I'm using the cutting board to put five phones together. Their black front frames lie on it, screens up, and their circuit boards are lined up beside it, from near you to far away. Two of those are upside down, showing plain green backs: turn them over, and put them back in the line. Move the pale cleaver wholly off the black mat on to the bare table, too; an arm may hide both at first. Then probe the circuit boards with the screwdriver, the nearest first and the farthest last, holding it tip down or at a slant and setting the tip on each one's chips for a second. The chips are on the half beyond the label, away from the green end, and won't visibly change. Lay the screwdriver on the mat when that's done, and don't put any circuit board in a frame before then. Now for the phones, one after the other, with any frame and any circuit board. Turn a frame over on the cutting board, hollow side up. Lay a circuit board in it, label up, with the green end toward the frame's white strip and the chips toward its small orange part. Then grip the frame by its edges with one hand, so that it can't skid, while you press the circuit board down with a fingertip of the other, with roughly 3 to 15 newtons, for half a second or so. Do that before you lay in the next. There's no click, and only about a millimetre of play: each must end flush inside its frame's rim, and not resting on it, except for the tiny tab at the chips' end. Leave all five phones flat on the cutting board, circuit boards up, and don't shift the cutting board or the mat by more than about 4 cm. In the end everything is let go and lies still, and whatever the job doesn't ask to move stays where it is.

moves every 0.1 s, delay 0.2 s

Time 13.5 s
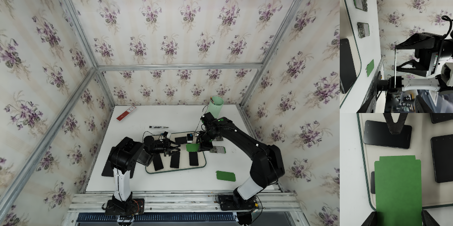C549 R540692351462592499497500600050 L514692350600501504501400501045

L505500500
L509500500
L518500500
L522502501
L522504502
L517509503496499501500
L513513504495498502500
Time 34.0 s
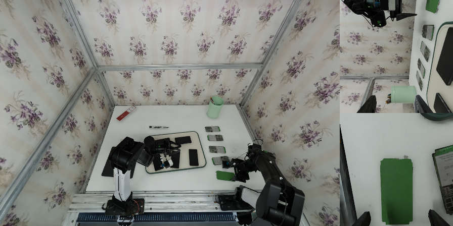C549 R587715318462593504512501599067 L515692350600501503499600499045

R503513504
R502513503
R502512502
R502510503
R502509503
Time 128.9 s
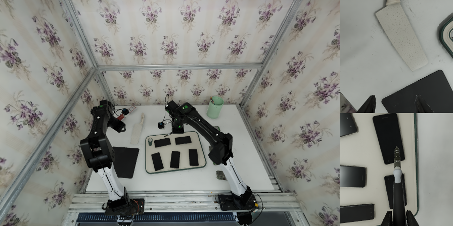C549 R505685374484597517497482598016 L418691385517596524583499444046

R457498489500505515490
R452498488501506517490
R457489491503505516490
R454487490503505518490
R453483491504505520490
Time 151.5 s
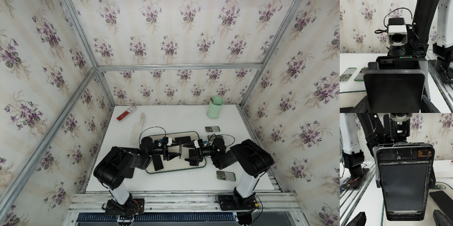C549 R518688340400501495495502600078 L514680342600500503503499400057

R489496508503503502500
R489496507503503502500
R490498507502503502500
R493497507502503502500
R496496508502503502500
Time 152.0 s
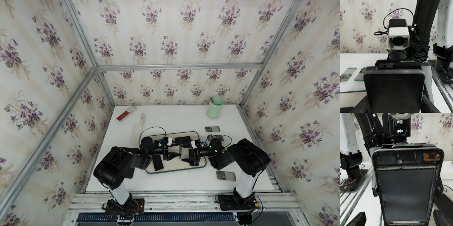C549 R514688340400500495495502600078 L514680342600500503503499400057

R497495508502502502500
R498496507502502502500
R498496507
R498497507
R498497506501501501495
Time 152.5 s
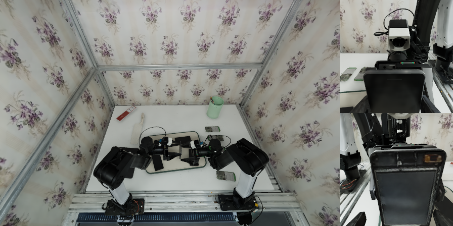C549 R513688340400500497497501600078 L514680342600500503503499400057

R499498504501501501495
R500499502500501500492
R500500500500500500492
R500501500499500500492
R500501500499500500492
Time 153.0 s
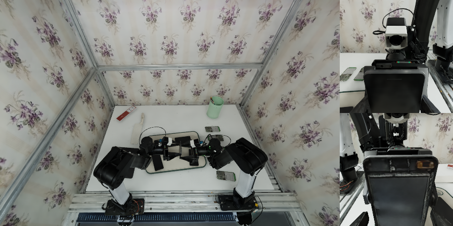C549 R513687342400499498498499600068 L514680342600500503503499400057

R500501500500500500492
R500500499500500500492
R500500499500500500492
R500500499500500500492
R500500499500500500495
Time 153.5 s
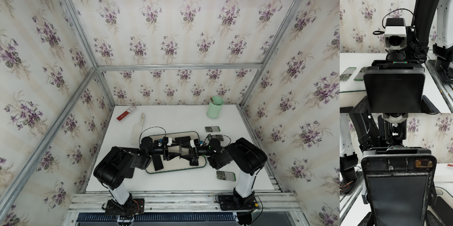C549 R513687342400499498498500600057 L514680342600500503503499400057

R500500499500500500495
R500500499500500500506
hold
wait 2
L500500500500500500522
L500500500500500500522
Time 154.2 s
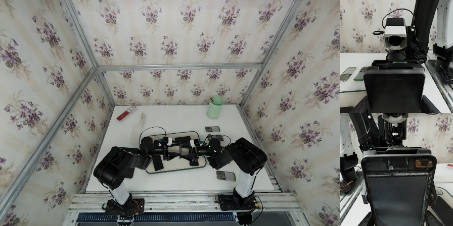C549 R513687342400499498498500600057 L514680342600500503503499400057

L500500500500500500514
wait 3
L496499500
L492498500
R500501500501500497500 L477497500499499502500
R500503500501499494500 L464496499498498503500
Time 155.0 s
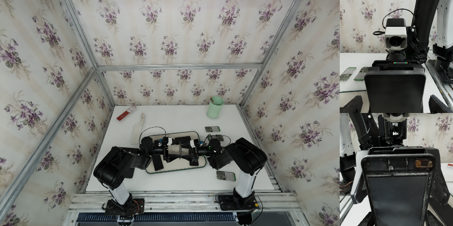C549 R513687342400499498498500600057 L514680342600500503503499400078

R500502500501499495500 L470499496498500503500
R500505500502499489500 L477507494495498507500
R499511500502499483500 L483516494491495511500
R498513500503498476500 L479520495488491516500
R498518499502498472500 L474523499487486519500
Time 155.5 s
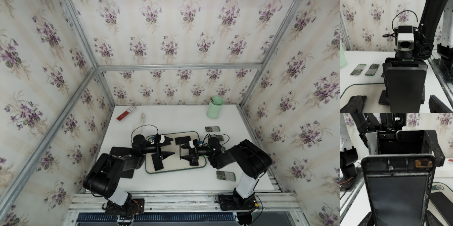C549 R513689341400508498498500600057 L503676344599504510510498400078

R500529497499498469500 L472529502484484521500
R504536493497498466500 L471530505483483522500
R506536491497498466500 L471529505484483522500
R507530490499498467500 L470527504484483522500
R508524491500498468500 L469526502485483522500
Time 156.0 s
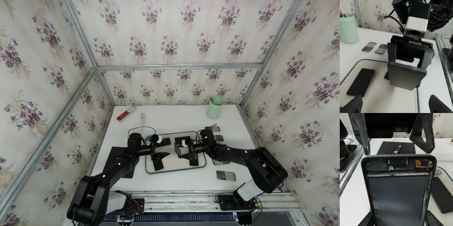C549 R511693343407536499497496600057 L495680345594524525528491404078

R508522492501498468500 L468523503485483522500
R508521494500498468500 L468521502486483522500
R509524494500498468500 L468520502486483522500
R511527493498498467500 L467519501487482522500
R512526493498498467500 L466518502487482521500
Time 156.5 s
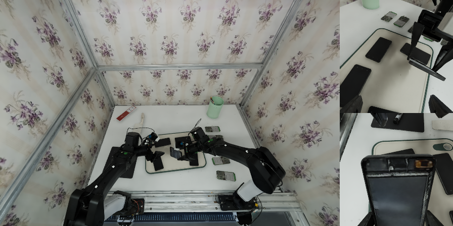C549 R510700342428569500494495600057 L483687347575554539553487416078

R511523494499498467500 L466517502487482521500
R512520494500499468500 L467515502487482521500
R513520494500499468500 L467515502486482521500
R514519494499499468500 L467516501486481520500
R514519495499500467500 L472516499487484518500
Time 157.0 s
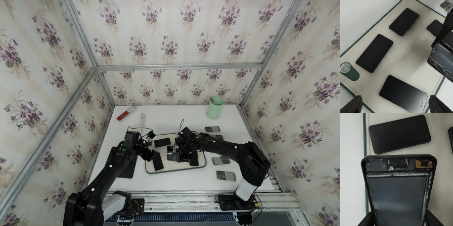C549 R509707341458591500490495599057 L472691349549575545573493432078

R515517494498500467500 L477514498489487515500
R516514493498501471500 L485509498492491510500
R517512493498501474500 L491505498495494506500
R518507493497502481500 L496502498497497503500
R516503493497502486500
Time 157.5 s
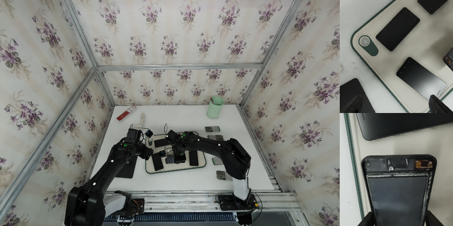C549 R509714342489599503487495599057 L464695349528586542583500444078

R514500493496501491500
R511499494496501494500
R508500494496500495500
R507500494496500496500
R506506495496500496500
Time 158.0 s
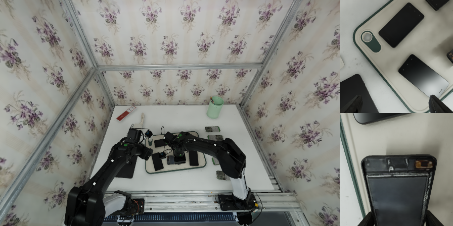C549 R511714341497600503488496599057 L463695349526587542584501445078

R505511495497500497500
R503512497
R502512497
R502513498
R502515497
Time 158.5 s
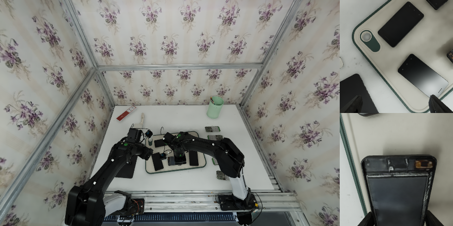C549 R512716341501600501488499599057 L463695349526587541584500445078

R502516497
R501515498
R501512498
R501509498
R501507497
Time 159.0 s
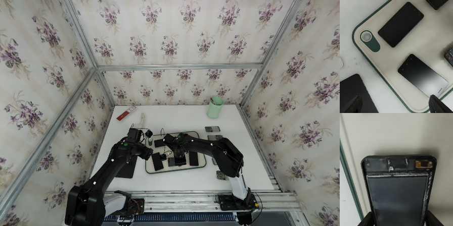C549 R513719341501600501488499599057 L463695349526587541584500445078

R502507497
R502506497
R502505497499500500522
R500503498499500500522
R499502499499500500514
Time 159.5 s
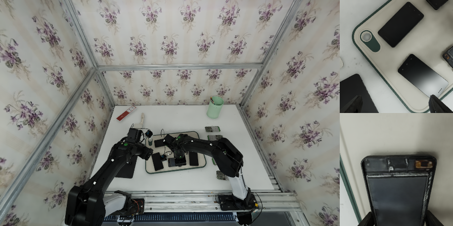C549 R513721340501600501488499599064 L463695349526587541584500445078

hold
hold
hold
hold
hold
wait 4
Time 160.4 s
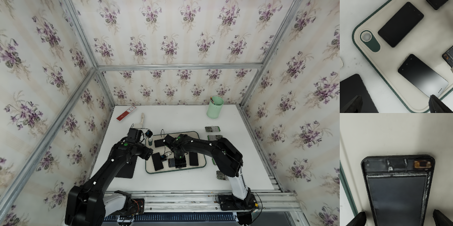C549 R513721340501600501488499599078 L463695349526587541584500445078

hold
R501491499
R501482499
R502466499
R502453501
R514458498502501503495
R526467494503502504495
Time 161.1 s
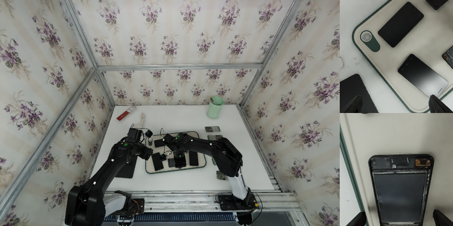C549 R512718340502600498488502599078 L463695349526587541584500445078

R541477490503504506492
R545483493503505508494
R541488498504505509500
R537490500506504511500
R534491499507502511500
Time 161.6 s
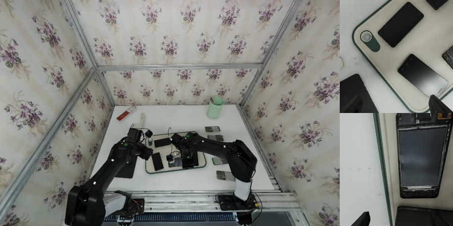C549 R525712334500600495492505600068 L463695349526587541584500445078

R535492498507502511500
R535491500507502512500
R537492499506502512500
R537492498506502511500
R537492497506501510500
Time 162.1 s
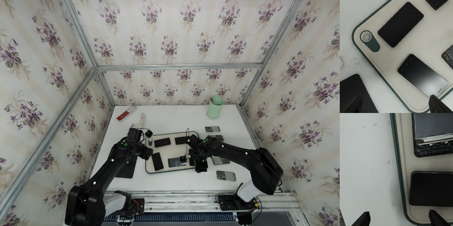C549 R542712329491600496500504600068 L463695349526587541584500445078

R537492495506501510500
R538493494506500509500
R539494493506500509500
R541495490505499508500
R542497488504499507500
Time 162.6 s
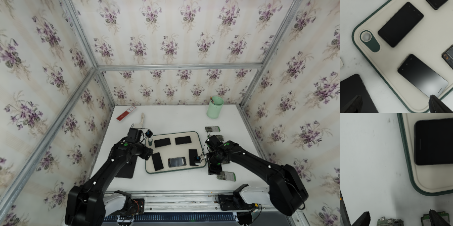C549 R558711326480598500508502600068 L463695349526587541584500445078

R528497489503497505500
R523498489503495505500
R521499489503495504500
R525499489503497504500
R522499489503497503500
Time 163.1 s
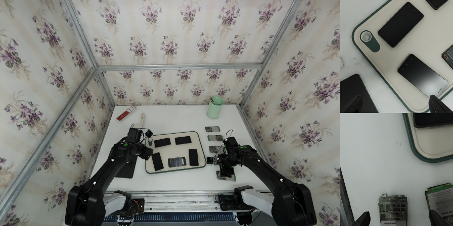C549 R572711323471596502513502599068 L463695349526587541584500445078

R517499490503496503500
R510499491502495502500
R507501492502495501500
R506503493503496501500
R508505493502498501500
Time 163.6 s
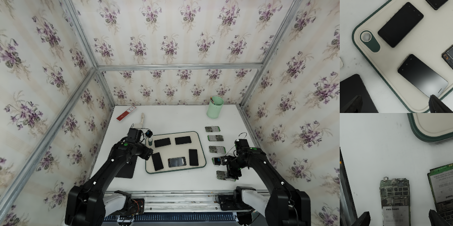C549 R578711321468595503514502599068 L463695349527587541584500445078

R509506494
R508506495503498501500
R507506496503498500500
R505504497503498500500
R503502499503498500500
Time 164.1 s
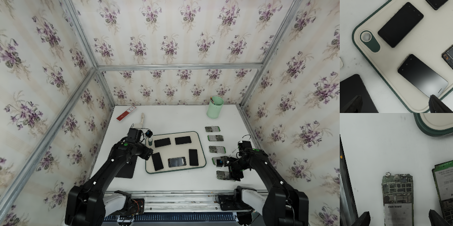C549 R581713319466594502513503599068 L463695349527587541584500445078

R503501500503499499500
R502501500503499499500
R503501500503499499500
R503501500503499499500
R502500500
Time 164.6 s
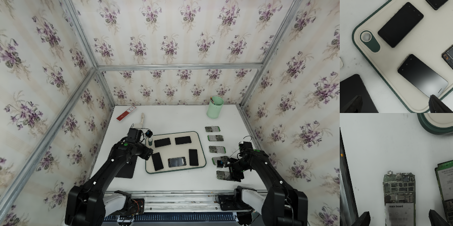C549 R581713319466594502512502599068 L463695349527587541584500445078

hold
hold
hold
hold
hold
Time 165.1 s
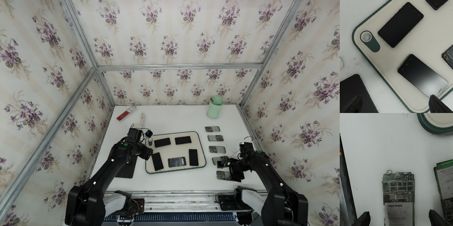C549 R581713319466594504511500599068 L463695349527587541584500445078

R501509500
R501516500
R502516500
R502515503
R502513505
R502513504
